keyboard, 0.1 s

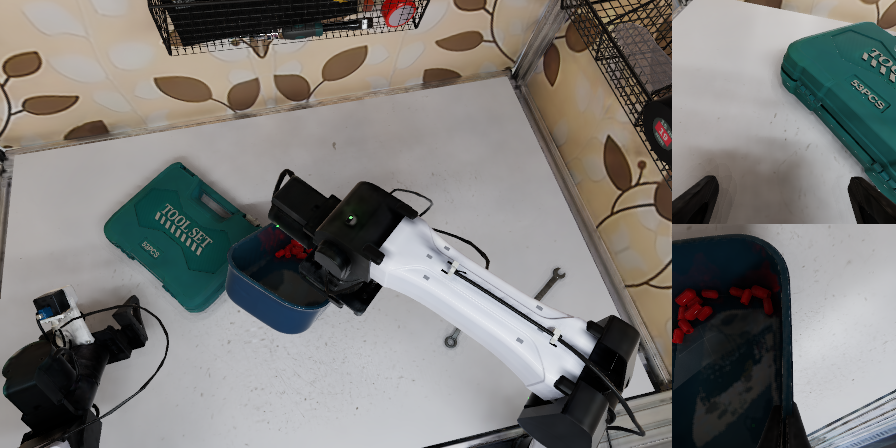R 11 622 163, -7 100 -1, 80 5 -59, 3. L -373 721 151, -13 53 84, 96 -16 25, 94. Camera 774, 1 92 40, 100 -1 0

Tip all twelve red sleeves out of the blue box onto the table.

R> a7 r2 s11 k1 j1 x3
